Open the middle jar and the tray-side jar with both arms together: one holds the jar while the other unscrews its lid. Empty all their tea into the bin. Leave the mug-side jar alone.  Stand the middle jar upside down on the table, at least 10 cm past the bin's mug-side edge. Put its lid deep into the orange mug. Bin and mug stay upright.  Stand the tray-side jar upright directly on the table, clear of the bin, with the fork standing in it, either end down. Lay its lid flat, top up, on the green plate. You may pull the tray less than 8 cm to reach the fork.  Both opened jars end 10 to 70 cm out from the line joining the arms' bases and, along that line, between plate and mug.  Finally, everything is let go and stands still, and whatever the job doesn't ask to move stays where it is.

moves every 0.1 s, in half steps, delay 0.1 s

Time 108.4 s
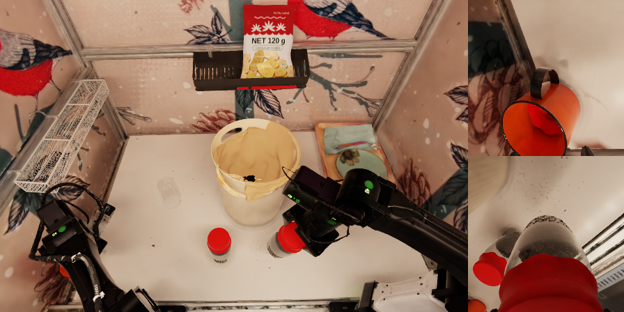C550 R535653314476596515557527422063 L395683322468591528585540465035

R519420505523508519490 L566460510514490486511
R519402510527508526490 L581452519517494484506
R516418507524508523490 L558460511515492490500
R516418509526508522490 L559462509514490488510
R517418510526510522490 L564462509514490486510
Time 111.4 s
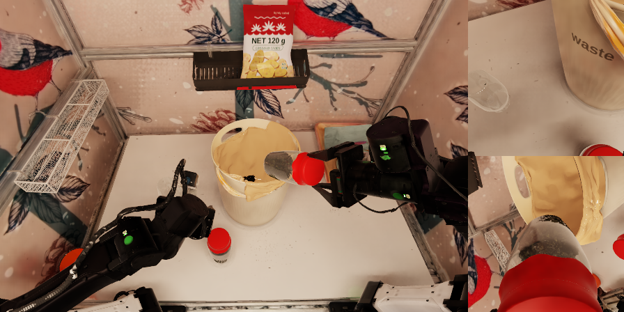C550 R539611331446558562516579441063 L473650336513559580596511476092

R497480503507500506490 L574418507539488469500
R497490503 L572418503540486467500
R499494503 L570418498540486465500
L565416491539486463500
L562414488539486463500
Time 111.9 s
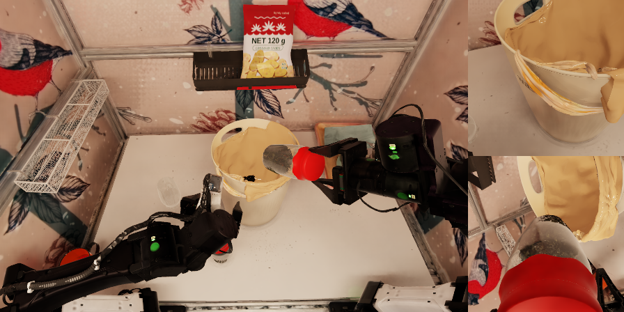C550 R539609332445554563514581443063 L491643334522541589596504474092

L564416483539486463500
L540430493529486471500
L541432490529486471500
L546434486530488473500
L561432476532492472500
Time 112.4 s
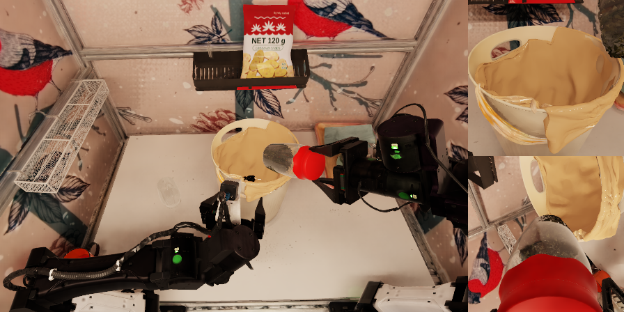C550 R539608332444554563514581443063 L504634330526521594597493475092

L542448481524492480500
L541448484524490480500
L546444480527490476500
L555444476527492476500
L542454477522494480500
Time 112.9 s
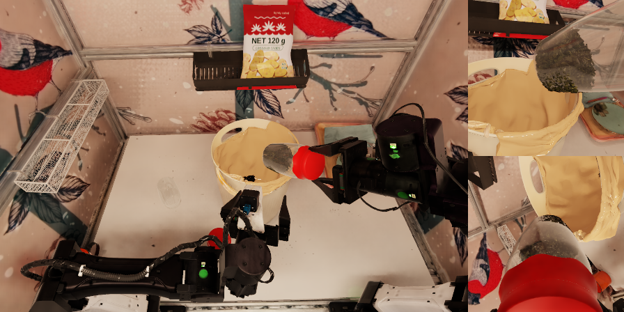C550 R539608332445554563514581443063 L517628326528503596595489472092

L529448482517494478500
L517448484514494477500
L519456484513496480500
L519462484511498485500
L513462484509498486500
